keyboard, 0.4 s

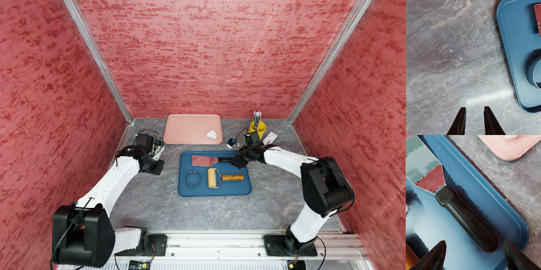R 186 739 441, -37 86 36, 65 -4 76, 65. L -212 679 349, 9 95 31, 96 0 -27, 20. Camera 797, 1 77 63, 100 -1 0

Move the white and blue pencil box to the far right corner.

R> d26 w5 i4 e16 j1 L> x1
